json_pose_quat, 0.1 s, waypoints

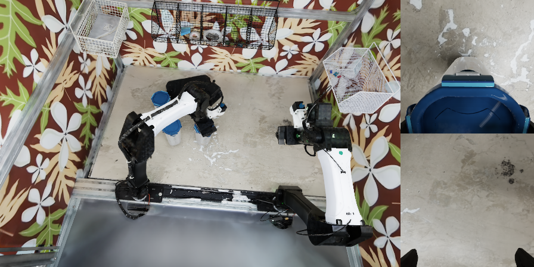R 221 -284 238, 50 7 -86, 15 -99 0, 93. L 282 51 140, 9 -12 -99, -83 -55 -1, 92. Camera -178 43 944, 47 2 -88, 7 -100 2
{"right": {"position": [0.221, -0.284, 0.238], "rotation": [0.017, -0.963, -0.072, -0.260], "gripper": 0.093}, "left": {"position": [0.282, 0.051, 0.140], "rotation": [0.031, 0.878, -0.473, 0.066], "gripper": 0.092}}

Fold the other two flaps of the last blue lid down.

{"right": {"rotation": [0.018, -0.963, -0.073, -0.260], "gripper": 0.094}, "left": {"position": [0.281, 0.048, 0.137], "rotation": [0.037, 0.875, -0.478, 0.068], "gripper": 0.088}}
